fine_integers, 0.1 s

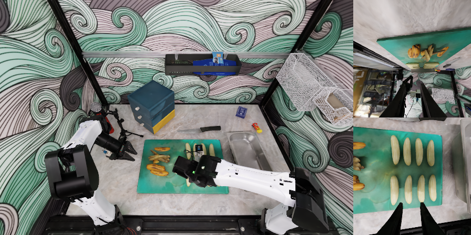R 202 -49 119, 45 -14 -88, -2 -99 14, 35. L 265 261 140, -12 -68 -72, 99 -16 -2, 28. Camera -58 58 799, 65 0 -76, 0 -100 0
20179,-4932,11879,29186,136,6949,3467,26514,26093,13980,19295,16607,-7960,2822

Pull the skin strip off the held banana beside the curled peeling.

19982,-5785,13250,29278,358,7132,3382,26538,26104,14377,19475,16392,-7784,2876
